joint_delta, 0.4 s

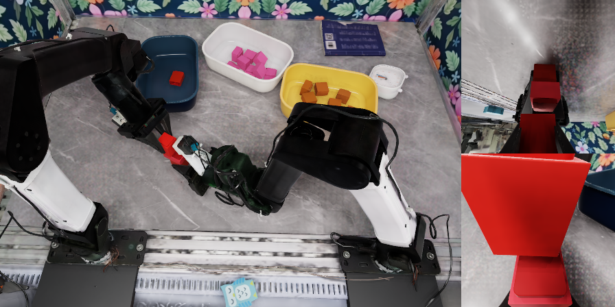R joints 68 129 45 65 6 1, 207 152 18, 45 83 -32, 88 -47 0, 32. L joints -10 94 62 -70 30 -70, 214 179 94, -28 -46 -84, 88 -48 -4, 31. Camera -133 20 693, 48 2 -88, 3 -100 0

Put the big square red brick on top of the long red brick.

R500500500500500500493 L477480470551503468488
